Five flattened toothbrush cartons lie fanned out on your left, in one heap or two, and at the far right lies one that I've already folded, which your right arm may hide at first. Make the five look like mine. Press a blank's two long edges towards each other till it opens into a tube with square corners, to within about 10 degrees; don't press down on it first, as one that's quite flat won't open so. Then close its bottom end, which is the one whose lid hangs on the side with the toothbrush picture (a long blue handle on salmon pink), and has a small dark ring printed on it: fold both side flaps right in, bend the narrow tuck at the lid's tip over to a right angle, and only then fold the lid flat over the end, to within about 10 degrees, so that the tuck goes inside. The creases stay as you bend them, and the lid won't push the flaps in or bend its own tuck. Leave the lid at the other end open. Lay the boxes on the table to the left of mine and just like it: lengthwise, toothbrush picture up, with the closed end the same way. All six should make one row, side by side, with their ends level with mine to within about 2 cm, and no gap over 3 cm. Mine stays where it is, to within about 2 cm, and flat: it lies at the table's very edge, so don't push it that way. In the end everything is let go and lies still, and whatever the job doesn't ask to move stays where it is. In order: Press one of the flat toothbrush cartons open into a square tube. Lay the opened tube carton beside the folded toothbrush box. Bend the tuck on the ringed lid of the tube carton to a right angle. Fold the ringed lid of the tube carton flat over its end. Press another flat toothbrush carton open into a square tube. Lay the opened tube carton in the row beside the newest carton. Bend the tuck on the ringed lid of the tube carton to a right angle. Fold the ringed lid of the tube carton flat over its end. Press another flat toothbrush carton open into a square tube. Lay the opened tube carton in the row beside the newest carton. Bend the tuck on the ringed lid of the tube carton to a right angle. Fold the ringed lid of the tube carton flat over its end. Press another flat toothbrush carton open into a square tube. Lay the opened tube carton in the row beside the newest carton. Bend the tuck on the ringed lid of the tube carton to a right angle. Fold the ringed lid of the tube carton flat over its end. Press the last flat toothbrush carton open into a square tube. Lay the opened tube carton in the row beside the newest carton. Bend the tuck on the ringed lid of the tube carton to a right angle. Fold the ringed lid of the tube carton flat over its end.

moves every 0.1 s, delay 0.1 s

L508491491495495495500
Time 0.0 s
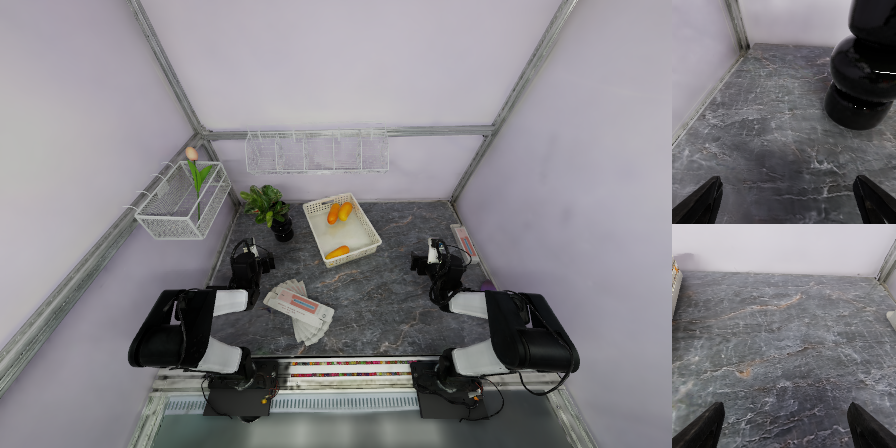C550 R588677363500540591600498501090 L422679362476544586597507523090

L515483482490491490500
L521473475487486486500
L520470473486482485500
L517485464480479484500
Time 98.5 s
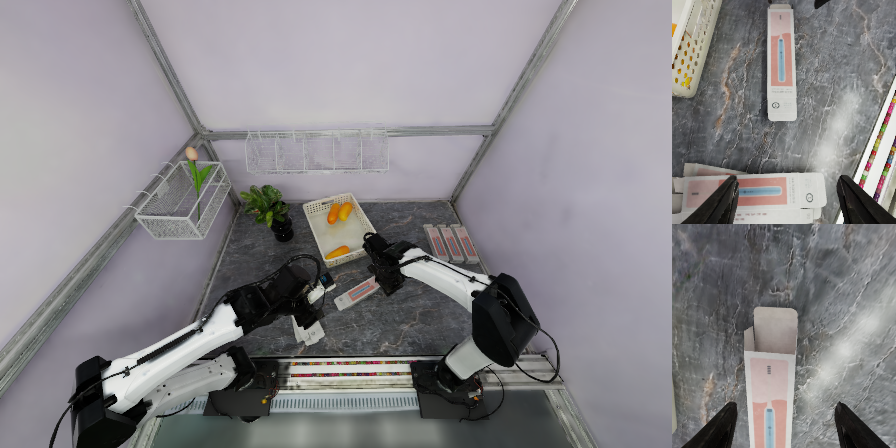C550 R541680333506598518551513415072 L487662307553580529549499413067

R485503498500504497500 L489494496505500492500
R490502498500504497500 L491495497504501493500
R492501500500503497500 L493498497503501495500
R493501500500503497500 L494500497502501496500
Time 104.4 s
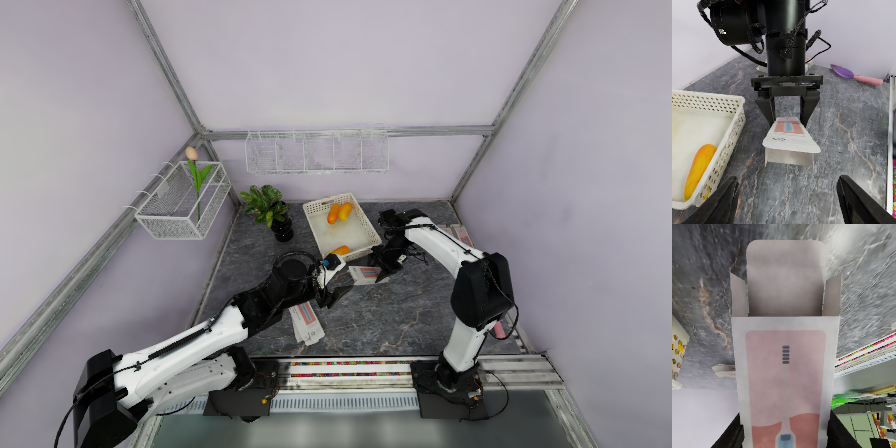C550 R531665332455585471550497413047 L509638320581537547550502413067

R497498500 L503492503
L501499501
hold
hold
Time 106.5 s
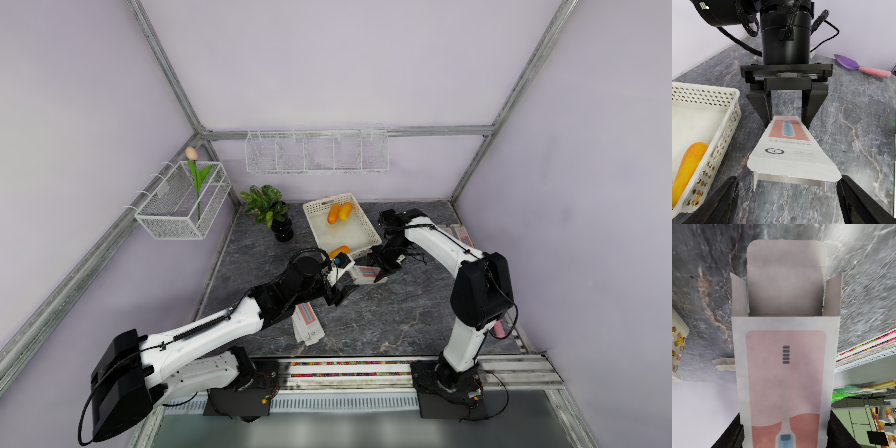C550 R531665332453584471550498413047 L513646322578544544549500413057

L501497502500500500460
L501497502500500500463
L501497502500500500482
L500497502500500500491
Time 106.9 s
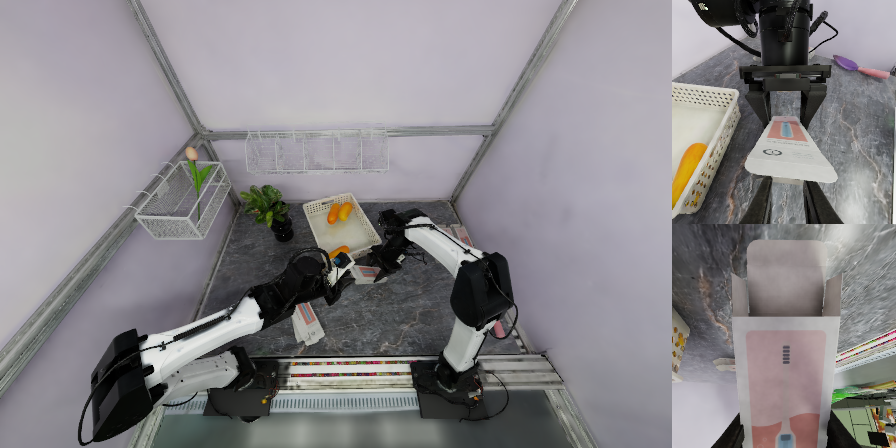C550 R531665332453584471550498413047 L513646322578544544549500413012

hold
hold
hold
L503504501499500502500
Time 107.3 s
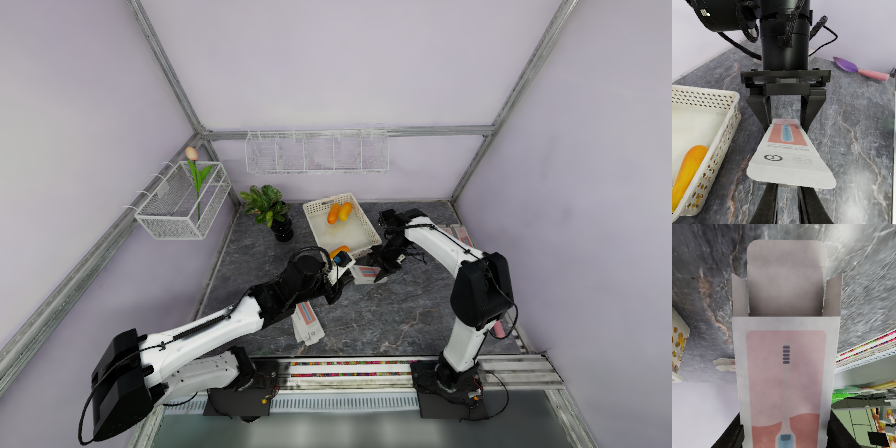C550 R531665332454584471550498413047 L513645322578544544549500413012

L506505503
L506505503
L504505503499500501500
L503501501
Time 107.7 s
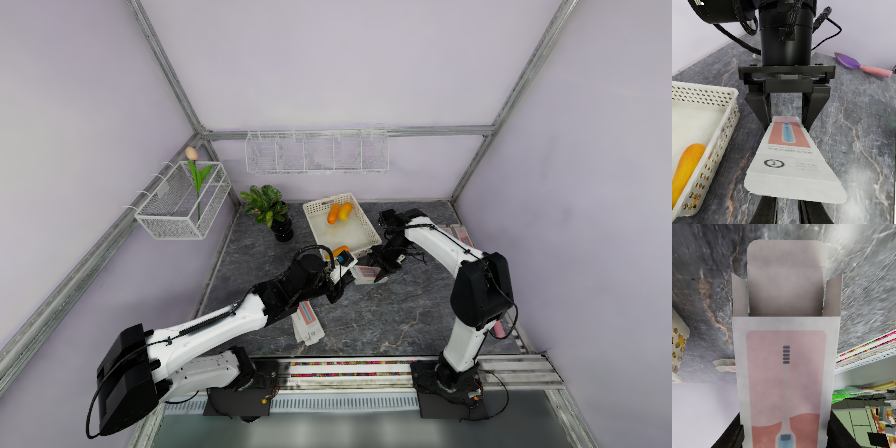C550 R531665332454584471550498413047 L515647323577546543549499413012

L502500501
L490491495503499497500
L479481489505499494500
L470472484508498490500
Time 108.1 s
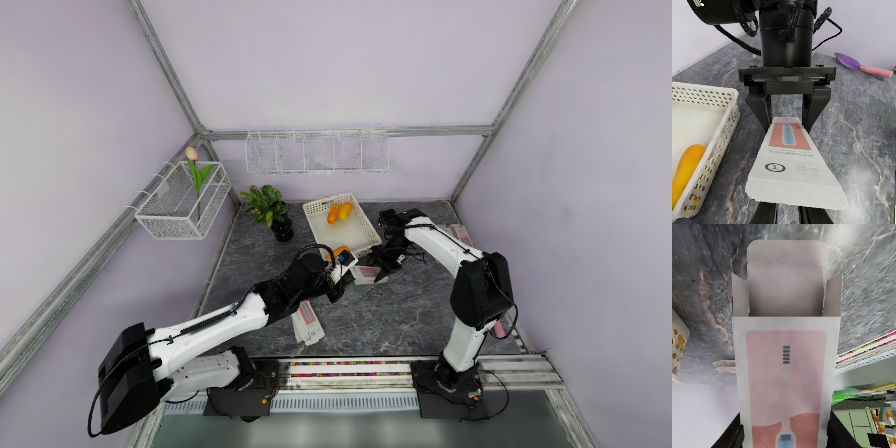C550 R531665332454584471550498413047 L514645323578544544549500413012

L465468481509498488500
L481476490502499499500
L498484500494500511500
L508496506490500516500
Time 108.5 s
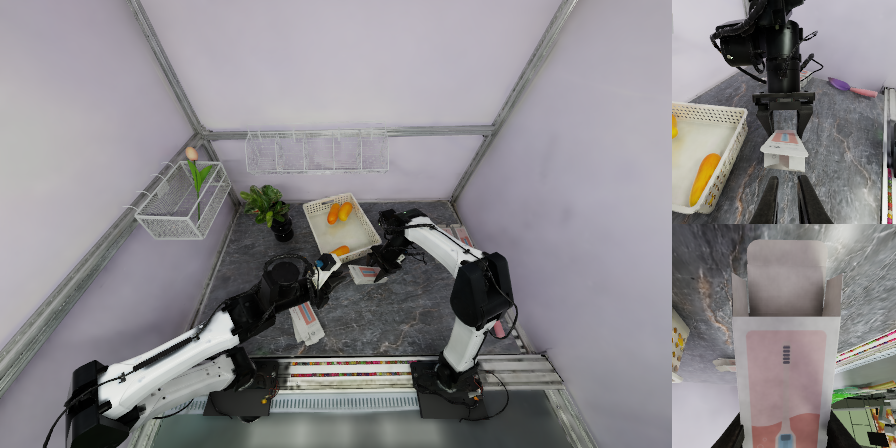C550 R531665332454584471550498413047 L507631318581534547550502413012

L508506504490500515500
L500521499491500515500
L500516498492501513500
L504509499494501511500
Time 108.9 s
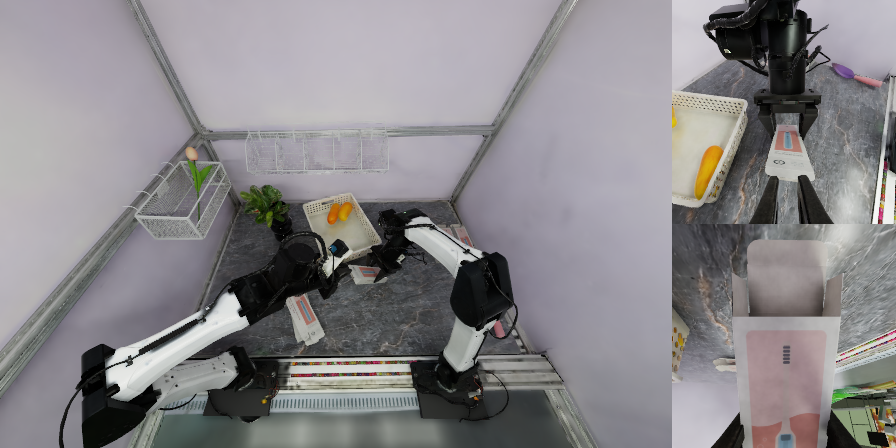C550 R531665332454584471550498413047 L510632321575549544550500414012

L505506500495501510500
L502507498497501507500
L499507497498501505500
L497506497499501503500
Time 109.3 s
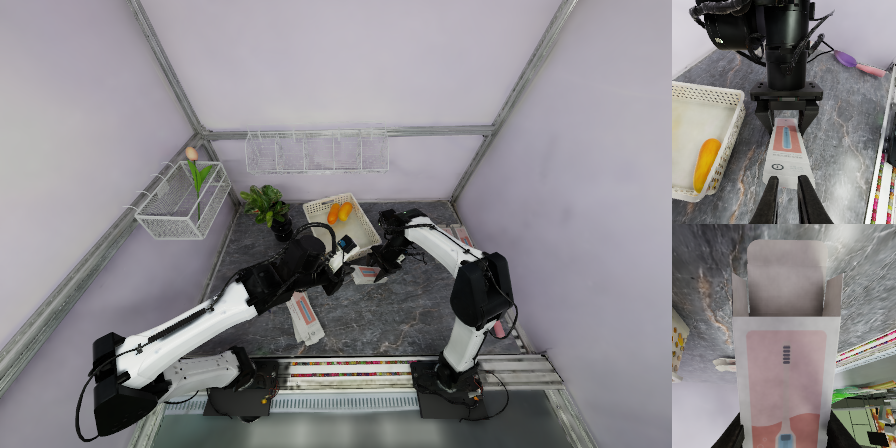C550 R531665332454584471550498413047 L512633322572556541550499414012

L499504497
L500502498
L500501498
hold
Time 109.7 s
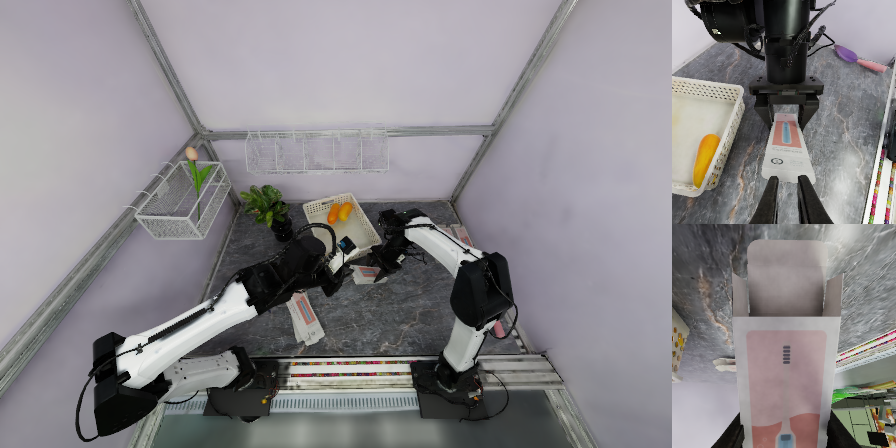C550 R531665332454584471550498413047 L512633322571557541550499413012

hold
hold
hold
hold
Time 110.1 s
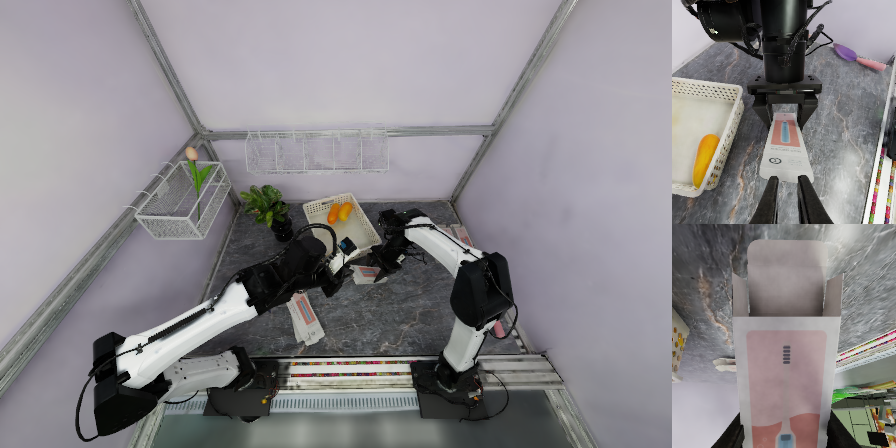C550 R531665332454584471550498413047 L512634321571557540549500413012

L501505501499500501500
L502508502499500502500
L503511503498500503500
L503512503498500503500
L503512503498500503500
L503510503498499502500
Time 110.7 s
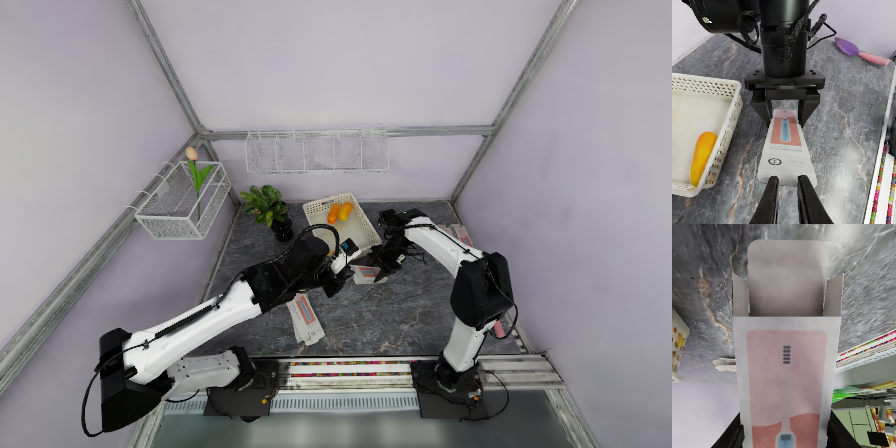C550 R531665332454584471550498413047 L513636322570560539549499413012

L503510503498499502500
L503509503
L502507503
R498499499 L502506502
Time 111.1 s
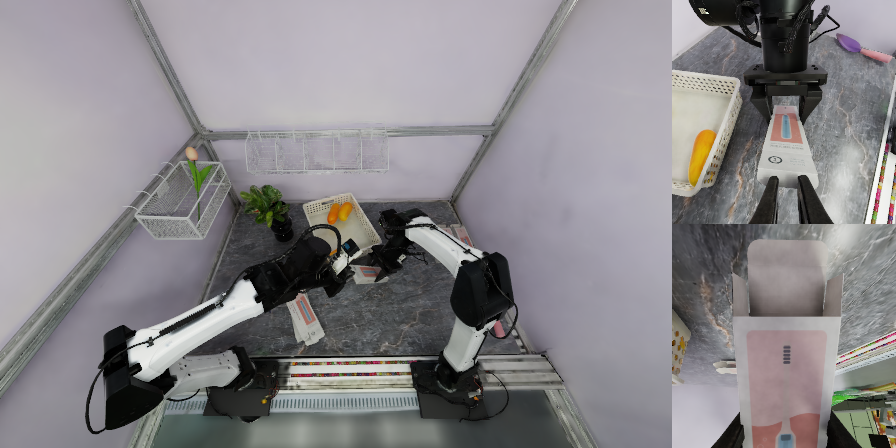C550 R532665332455584472550497413047 L513638322569561539549499413012

R497499499 L502505502
R498499499 L502505502
R498499499 L502504501
L501502501
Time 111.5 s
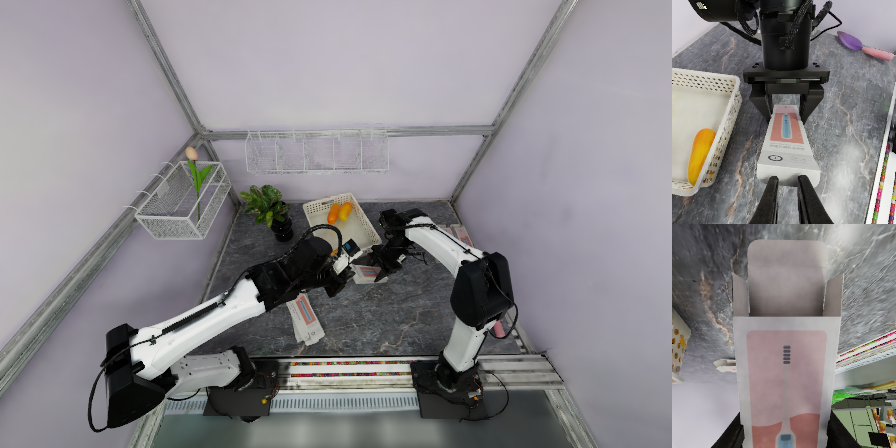C550 R531665332453583471549498413047 L513639322568562538549499413012

hold
hold
hold
R502501500
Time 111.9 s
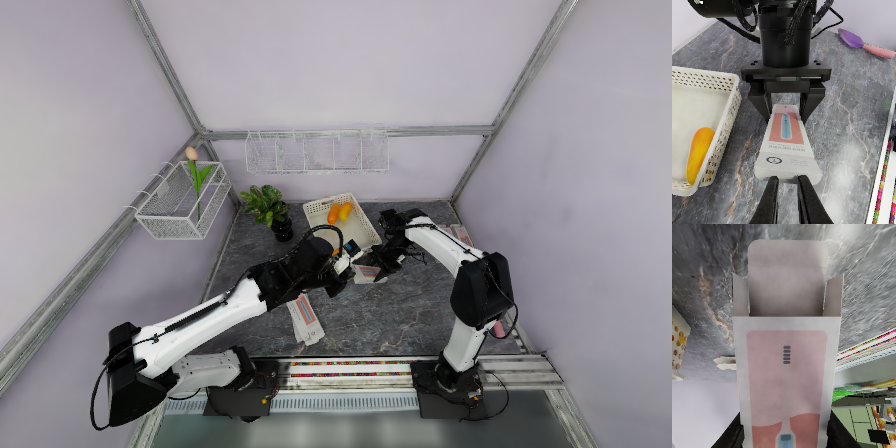C550 R531665332453583471550498413047 L513639322568562538550499413012

R502501500
R502501500
R502501500
hold
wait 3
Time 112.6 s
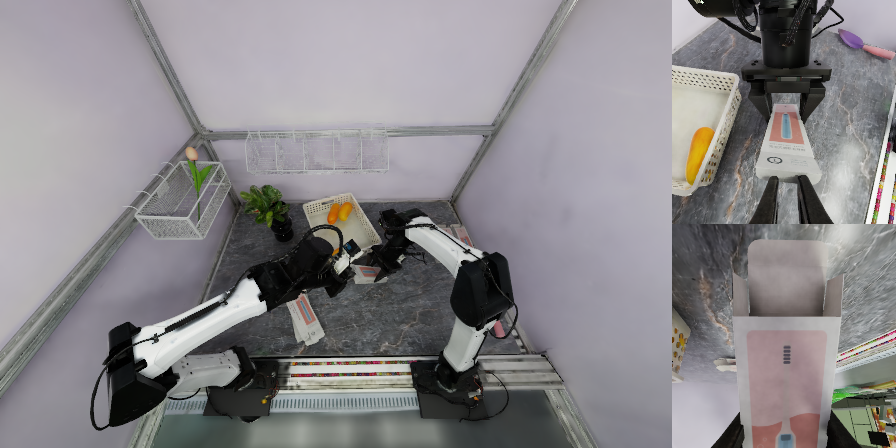C550 R531665332453584471550498413047 L513639322568562538550499413012

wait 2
L495493498502500498508
L490487496503500497508
L500477499504501495505
L512472503504502495500
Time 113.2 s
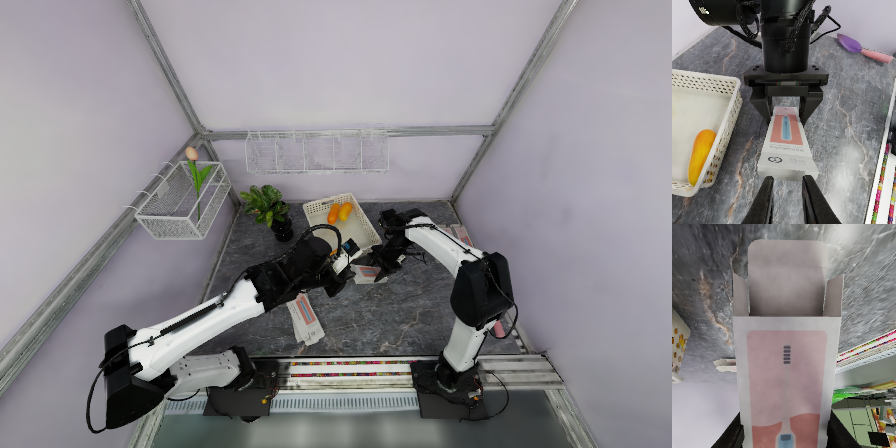C550 R531665332454584471550498413047 L512635322570559540550500413018

L521486508502502499500
L523500511499502502500
L521519508497502506500
L519527507495502507500
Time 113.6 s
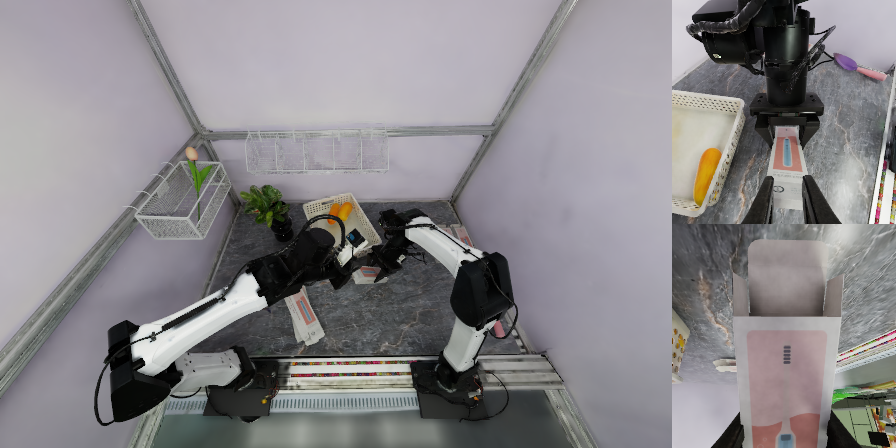C550 R531665332454584471550497413047 L519633326571559539549499413018

L512521504497501506500
L506513501498501504500
L496511496499500503500
L490512494498500503500
